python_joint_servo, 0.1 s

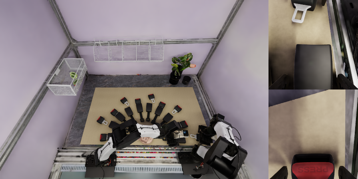R joints -38 66 31 -58 -4 68, 119 -383 24, 1 8 -100, -96 29 1, 76. L joints -72 124 80 -6 15 18, 117 -219 20, -8 -67 -74, -100 10 2, 72. Camera -111 69 912, 61 0 -79, -3 -100 -2
right.servo_j([-0.667, 1.154, 0.547, -1.004, -0.068, 1.186])
right.gripper.move(0.076)
left.servo_j([-1.251, 2.168, 1.391, -0.098, 0.263, 0.313])
left.gripper.move(0.072)

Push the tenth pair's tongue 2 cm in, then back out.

right.servo_j([-0.668, 1.157, 0.540, -0.997, -0.068, 1.179])
left.servo_j([-1.250, 2.169, 1.394, -0.096, 0.261, 0.316])
